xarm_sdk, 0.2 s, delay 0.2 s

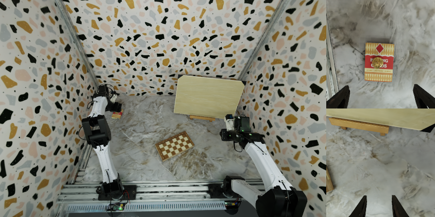R 281 -320 158, 57 0 -82, 0 -100 0, 36. L 521 408 97, 38 -3 -92, -9 -100 -1, 89. Camera -117 75 888, 63 -3 -77, -2 -100 2
right.set_servo_cartesian([280.8, -320.2, 158.1, 179.9, -34.5, -0.1])
right.set_gripper_position(326)
left.set_servo_cartesian([521.2, 407.8, 97.4, -179.5, -22.5, -5.5])
left.set_gripper_position(792)

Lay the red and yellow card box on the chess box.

right.set_servo_cartesian([280.6, -320.2, 157.9, 180.0, -34.4, -0.2])
right.set_gripper_position(330)
left.set_servo_cartesian([529.6, 417.0, 95.4, -180.7, -22.5, -7.2])
left.set_gripper_position(783)
